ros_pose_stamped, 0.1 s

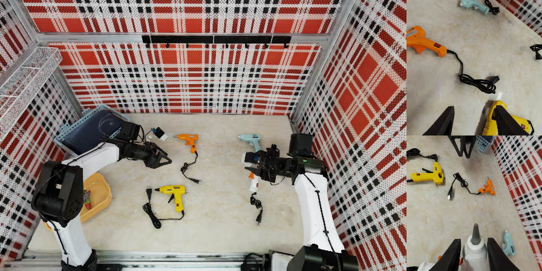R 303 -235 237, 48 67 -57, 86 -22 46, 31. L 400 76 121, 17 -79 -59, -82 -44 36, 48. Camera -116 -71 894, 64 -1 -77, 0 -100 1
right_pose: {position: {x: 0.3027, y: -0.2348, z: 0.2373}, orientation: {x: -0.635, y: -0.617, z: -0.458, w: 0.081}}
right_gripper: {position: 0.0313}
left_pose: {position: {x: 0.4004, y: 0.0764, z: 0.1206}, orientation: {x: 0.801, y: -0.390, z: 0.279, w: 0.358}}
left_gripper: {position: 0.0480}

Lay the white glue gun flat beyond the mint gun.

right_pose: {position: {x: 0.2795, y: -0.2642, z: 0.2064}, orientation: {x: -0.669, y: -0.662, z: -0.330, w: 0.073}}
right_gripper: {position: 0.0000}
left_pose: {position: {x: 0.4257, y: 0.0945, z: 0.1046}, orientation: {x: 0.822, y: -0.372, z: 0.320, w: 0.287}}
left_gripper: {position: 0.0487}
